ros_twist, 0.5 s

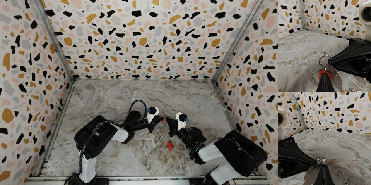R 308 -109 133, 81 58 -5, 56 -81 -18, 2. L 312 -72 129, 34 -93 -12, -93 -35 11, 2. Camera -115 75 875, 64 -2 -77, -1 -100 2

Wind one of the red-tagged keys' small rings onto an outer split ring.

right_twist: {linear: {x: 0.000, y: 0.000, z: 0.000}, angular: {x: 0.00, y: 0.00, z: 0.00}}
right_gripper: {position: 0.001}
left_twist: {linear: {x: 0.007, y: 0.001, z: 0.002}, angular: {x: 0.00, y: 0.00, z: 0.00}}
left_gripper: {position: 0.000}
